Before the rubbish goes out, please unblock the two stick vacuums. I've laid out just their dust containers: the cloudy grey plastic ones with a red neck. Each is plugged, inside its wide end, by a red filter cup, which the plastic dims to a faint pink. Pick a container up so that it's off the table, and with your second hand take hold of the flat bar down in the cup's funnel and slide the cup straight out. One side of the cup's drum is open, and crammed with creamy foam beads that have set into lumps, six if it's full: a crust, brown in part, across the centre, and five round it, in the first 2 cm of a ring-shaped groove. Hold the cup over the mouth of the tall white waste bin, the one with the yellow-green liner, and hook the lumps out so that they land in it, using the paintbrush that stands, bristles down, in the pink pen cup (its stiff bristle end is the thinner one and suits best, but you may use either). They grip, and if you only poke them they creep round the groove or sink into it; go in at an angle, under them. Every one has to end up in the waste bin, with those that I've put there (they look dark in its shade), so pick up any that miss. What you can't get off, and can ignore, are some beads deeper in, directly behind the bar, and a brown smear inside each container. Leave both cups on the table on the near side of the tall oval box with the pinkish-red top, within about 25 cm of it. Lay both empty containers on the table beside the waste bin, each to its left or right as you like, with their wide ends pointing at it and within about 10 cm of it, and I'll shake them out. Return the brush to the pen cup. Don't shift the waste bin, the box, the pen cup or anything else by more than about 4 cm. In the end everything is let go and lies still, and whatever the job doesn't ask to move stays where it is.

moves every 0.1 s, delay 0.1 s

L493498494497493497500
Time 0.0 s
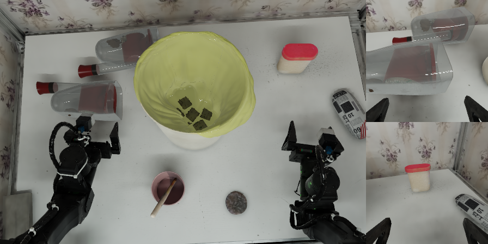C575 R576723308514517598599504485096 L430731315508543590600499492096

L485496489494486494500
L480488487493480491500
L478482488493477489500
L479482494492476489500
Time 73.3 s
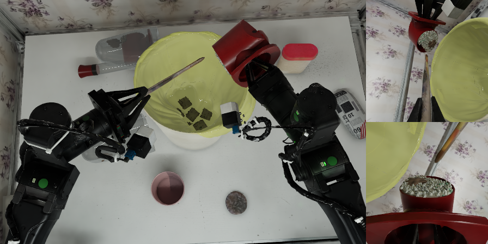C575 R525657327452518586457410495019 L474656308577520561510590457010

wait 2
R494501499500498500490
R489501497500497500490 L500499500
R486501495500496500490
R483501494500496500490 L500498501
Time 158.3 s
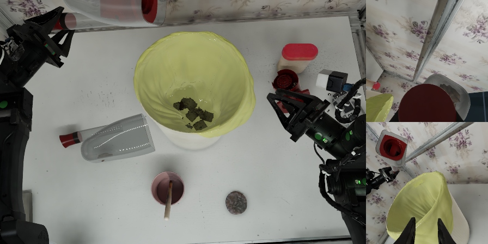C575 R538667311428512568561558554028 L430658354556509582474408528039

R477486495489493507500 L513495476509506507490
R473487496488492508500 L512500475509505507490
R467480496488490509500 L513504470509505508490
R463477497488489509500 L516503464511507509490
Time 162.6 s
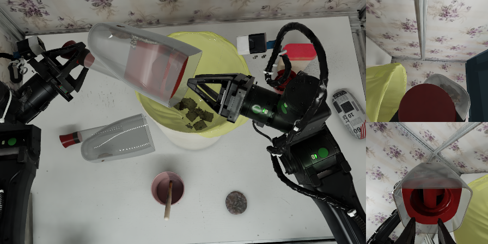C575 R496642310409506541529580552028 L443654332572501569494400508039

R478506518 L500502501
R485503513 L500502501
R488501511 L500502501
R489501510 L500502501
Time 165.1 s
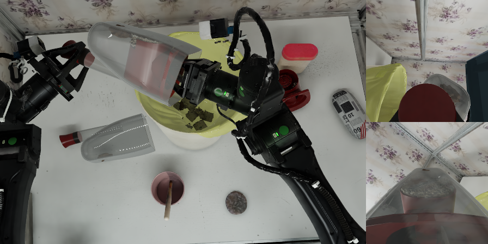C575 R481644318410507543530580552035 L443654333572501570494401508039

hold
R499500499500500500465
R500500499501500500465
R500499499501500500482
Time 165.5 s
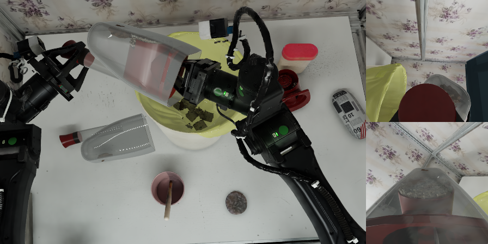C575 R481645318410507543531580552019 L443654333572501570494401508039

R500499499501500500482
R500500499501500500482
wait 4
R501500499
R502499498
R505499496
R508498494
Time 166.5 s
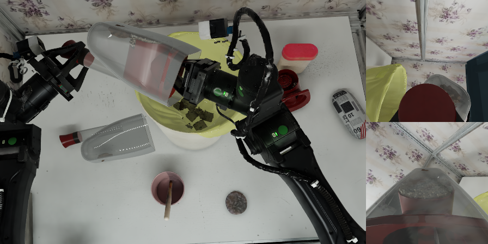C575 R481645319410507543531580552019 L442654333571502570494401508039

R512498492
R516497490500499500490
R522496488
R526495485 L498500501
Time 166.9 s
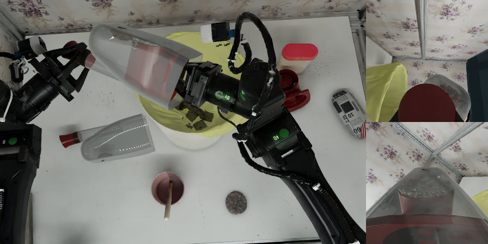C575 R483645317410506543530579553019 L444654332573502568495400507039

R533494481 L496500502
R537494479499497499490 L493500502499497499490
R544493477 L489500504499496498490
R551491477 L484500507499493498490
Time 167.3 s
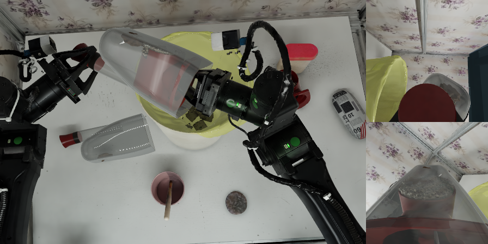C575 R487646313409506541529580553019 L449654330578502563496400507039

R555491478 L479500511499490498490
R556489481 L471500516499486498490
R552489484499504499490 L466500519498484498490
R529493488 L484501510499491499490
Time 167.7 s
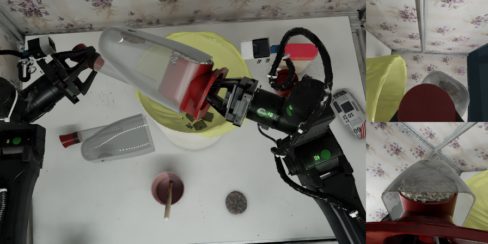C575 R501643308409505541528579554019 L445654331575501566495400508039

R516503489497499499490 L502501501
R515508493496499498490 L509501497
R518508494496500498490 L509501496501504501490
R519501493 L506501496501503501490
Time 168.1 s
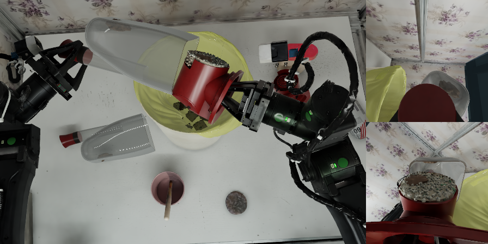C575 R506642306409505540528579554019 L442654333570501571493401508039

R518498491 L502501497
R516498490499501500490 L501501498
R516500491 L501499498
R516501493 L501498498
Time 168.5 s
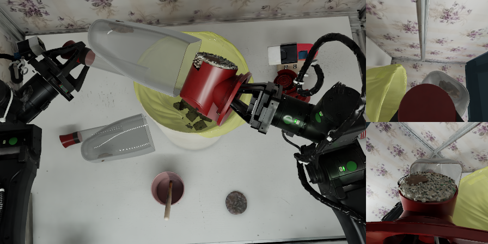C575 R509642304409505540528579554019 L443655333571502570493401509039

R514499495 L500498499
R511499496
R509499496
R508500497
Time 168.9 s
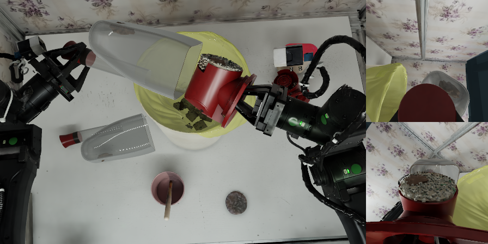C575 R511642303409505541528579554019 L443655332572501569494401508039

R508500497
R507500497
R504501498
R501502499
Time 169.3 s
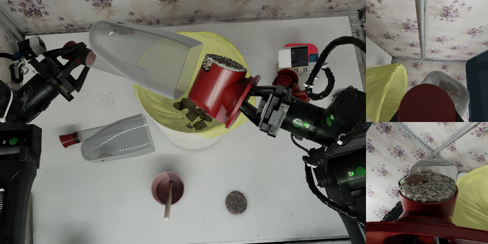C575 R513641303409505541529579554019 L443655332572501569494400508039

R500503501
R500502501
hold
hold
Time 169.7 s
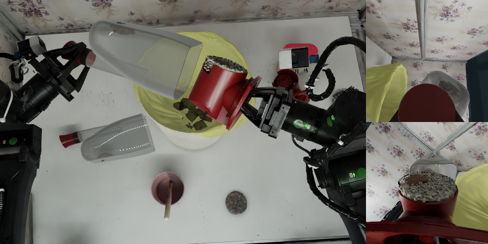C575 R513642302409506541529580552019 L443655332572501569494400508039

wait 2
R509501496503500497490 L488499509498499498490
R518503491505499494490 L477499518496499497490
R519503492508500491490 L469499529493497495490
R514501492510500489490 L464502536489493493490
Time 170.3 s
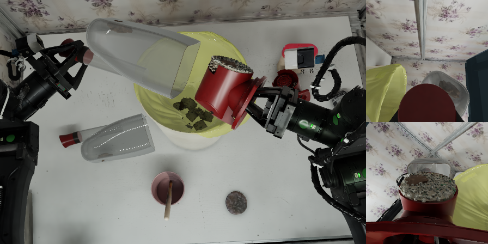C575 R517643303410508543532578554019 L440653334573501569494400507039

R507500495511500488490 L465507537485492492490
R505497496510500491490 L475509528485493493490
R503495499511501490490 L476511529484492492490
R502496502512501489490 L473514532483490492490
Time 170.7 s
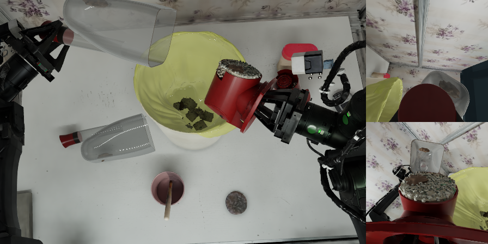C575 R520644301411513543539569561019 L431653344568502573488402514039

R501494503513501487490 L470514537482489491490
R500496505513501486490 L466524538480488493490
R499502508512502485490 L465534535478487495490
R499507509510502486490 L467539531478489496490
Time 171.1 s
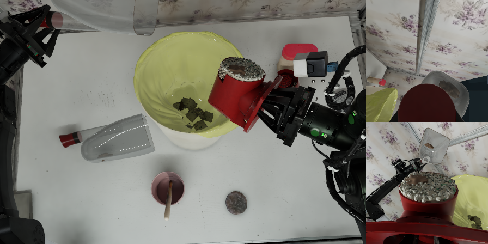C575 R521642301413517547548553570019 L421655356560508579481405524039

R497508508510501485490 L471546523479491500490
R497506507511501485490 L475551516481494504490
R497504506511501485490 L478552511483497507490
R497504505511500485490 L482553506485500509490
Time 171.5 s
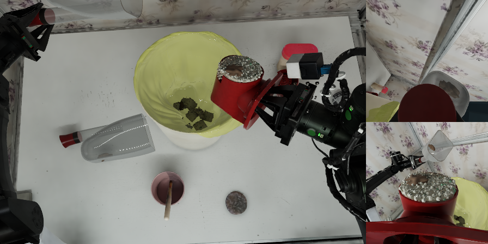C575 R521643302416522549554540574019 L414665362554521581478410537039

R497503506511500485490 L484554502487502511490
R497504506511500485490 L485555498487504512490
R498505506510500485490 L486554497488504512490
R498505505510500485490 L486554497489505512490
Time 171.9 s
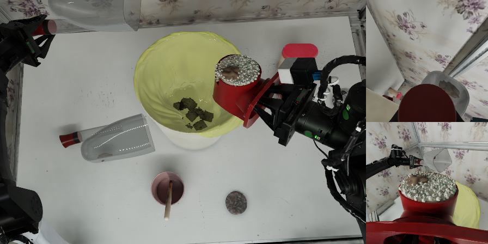C575 R521644303419528552558521579019 L409682364551538577489414550039

R498504505510501485490 L486554496489505512490
R498503504507501489490 L490540496491505509490
R498503505507501489490 L491540495491505508490
R499502506508500488490 L491541495491505508490
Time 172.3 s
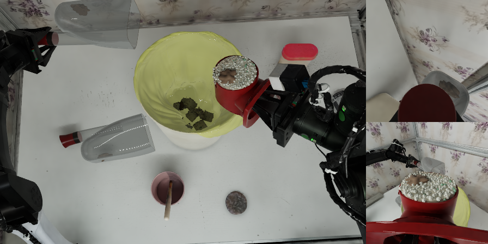C575 R521644303422532555559508580019 L405694364547550573499418557039

R498502506509500486490 L490546495491506509490
R498502506511500484490 L494552490492509507490
R499503506511500483490 L499556484493513505490
R499503506510500485490 L503548482494513502490
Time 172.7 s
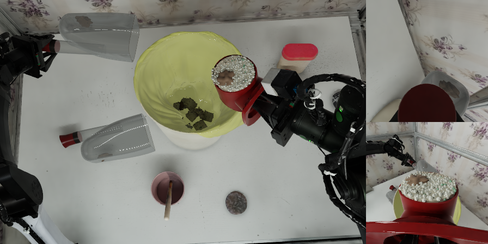C575 R521644304426535558559492580019 L402705363544558568510421560039

R500502508510500484490 L512545475497516497490
R500503508511500483490 L520542468499517492490
R499502508509500485490 L522533468500516489490
R499503508510500484490 L521521471503514489490
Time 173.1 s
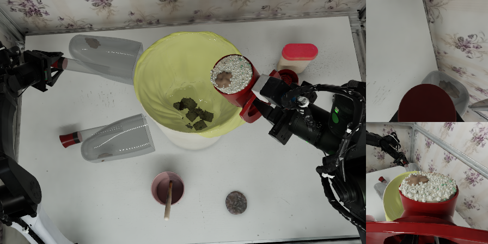C575 R522645305432539561556474579019 L403723357549564560518425564039

R500502510511501483490 L519506478508512490490
R499502509509501485490 L517497483509510490490
R500501511510501484490 L515501483506509490490
R500501512512500482490 L513505486505507491490
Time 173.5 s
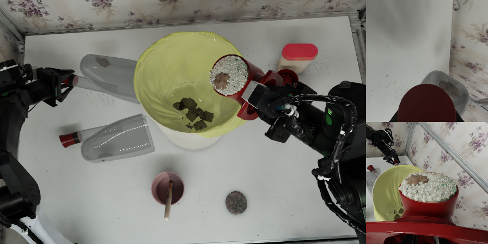C575 R523645306438542566549456575019 L406735351554562557520425563039

R500502514513500479490 L512508487504507491490
R499502515514500477490 L512513487502506491490
R499501516514500476490 L511512489501506491490
R500501517514500476490 L511514489499506490490
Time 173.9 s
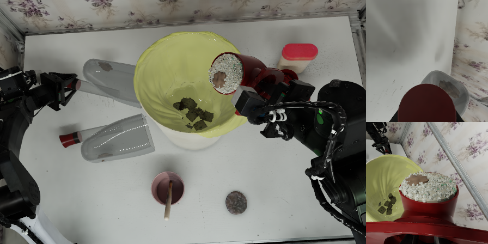C575 R523646309444544570539439569019 L406739351554560559521423560039

R501502517513500476490 L511517487497506490490
R501503518513500475490 L512520485495505490490
R500503518512499475490 L511520484494505490490
R499504518512499475490 L511520484494505491490
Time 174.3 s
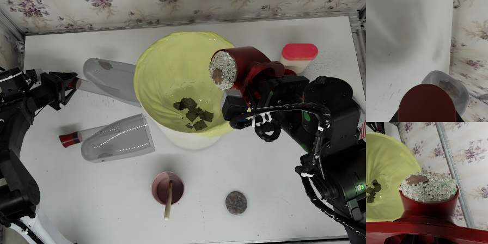C575 R523647313454546575521423560019 L406739352555557561521420557039

R500504518511499475490 L511519484493505491490
R500505518510499474490 L511519484493505491490
R499505519510498474490 L511519483493504492490
R499506518509498474490 L511518483493504492490
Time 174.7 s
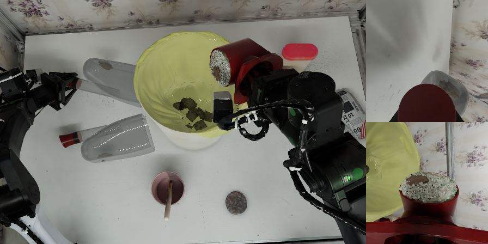C575 R523648317462548579499414552019 L407740352556556561520420556039

R500509517508498473490 L510516484493504493490
R500508517507498473490 L508512488495504495490
R500509517506497474490 L506507492497503497490
R500508515505497476490 L504504494497502498490
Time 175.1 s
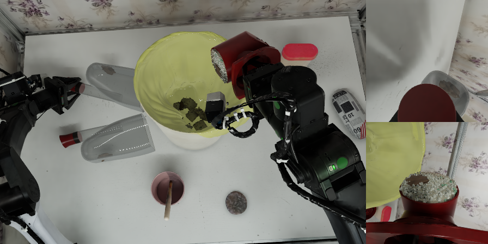C575 R523651321471550581474414544019 L409743349561555557517421559039

R500507512504498480490 L503503496
R498506510503499484490 L502502497498500499514
R497505509502499486490 L501501499499500500513
R496506509502499487490 L500500500500499500512
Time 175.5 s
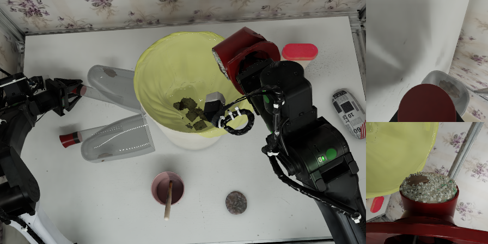C575 R524654324478552583457419540019 L410743348563554555516421559045

R497507510501499487490 L497502501
R496508509501499489490 L496504501499498503500
R497506508501500492490 L496502502499498503500
R496504505501500495490 L496502503500498503500
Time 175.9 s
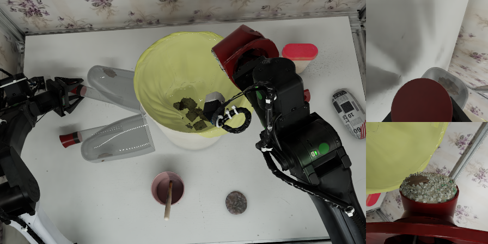C575 R523655326482553583447424537019 L410743347565553554515421559051

R496502504 L496502503500498503500
R496502504 L496501502500498502500
R496502504 L497500502
R495502504 L499499502
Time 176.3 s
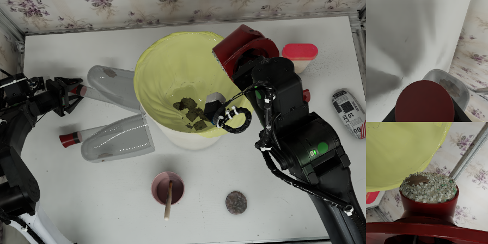C575 R524656326483553583445425536019 L410744347563555555516422560051

R496502504
R497501503
R500497502
R500495501
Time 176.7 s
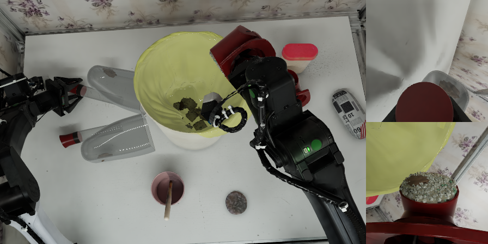C575 R522657327484554583443426537019 L409744348562555555516422560051

R500495501
R499498501
hold
hold
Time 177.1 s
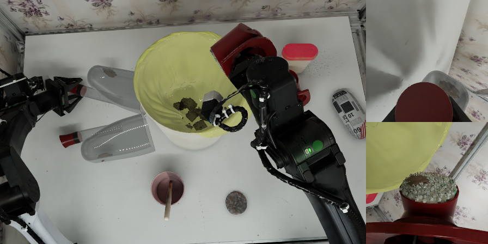C575 R523656327484553583444426536019 L409744348562555556516422560051

hold
hold
L492492489499501500508
L484485479498502500508
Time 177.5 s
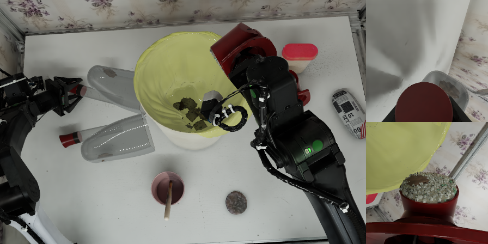C575 R523656327484553584445425537019 L409744348562555555516422560053

L481472469498502503500
L481458463499502506500
L500450463499502513500
L518450465499502518500
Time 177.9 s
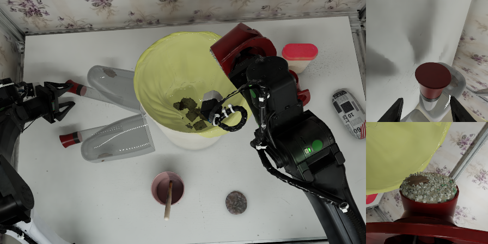C575 R522656327484553583445425537019 L404738340560559554517424563058

L528462466498502520495
L534474469497502519495
L530483471497501518500
L515493479496499513500
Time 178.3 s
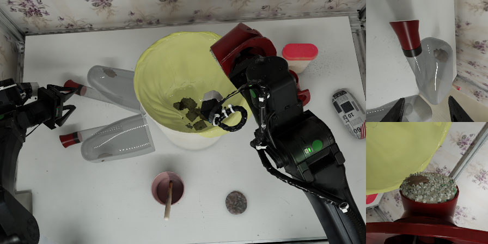C575 R522656327484553583445425537019 L414724331551568553533428561054

L512492478497497512500
L515489476498497513500
L521486469499497515500
L516484478501498511500
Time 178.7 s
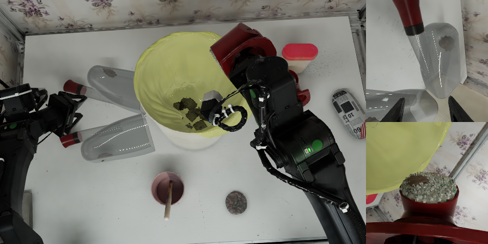C575 R522656327484553583445425537019 L421721324542575551542434563054

L514485477501498511500
L512489474500497512500
L516491466500497514500
L514491473500498511500
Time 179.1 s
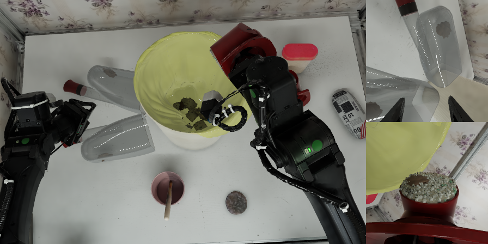C575 R522656327484553583445425537019 L428716317534578552549438561054

L511489474501498510494
L509491472500497511494
L512493464500498512500
L510493470500498510500
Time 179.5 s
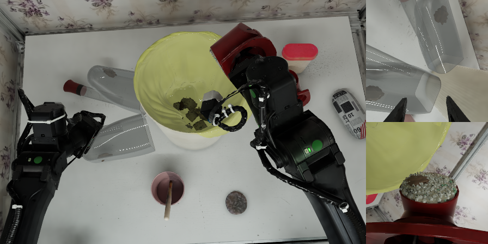C575 R522656327484553583445425537019 L437712307528580553557442558049

L509493471500499509500
L509495470498499510500
L513496463497500511500
L509496470497500509500
